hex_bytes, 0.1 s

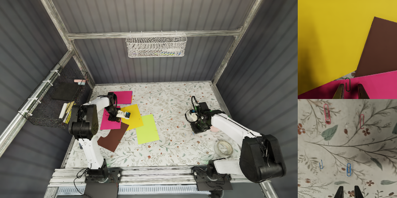R 287 759 325, -4 99 13, 97 0 26, 16. L -253 803 432, 15 99 -4, -14 -2 -99, 20. Camera 821, -2 79 62, 100 3 0

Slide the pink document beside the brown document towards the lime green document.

800800800800800800D277FC7F98297E57F47F8CE1
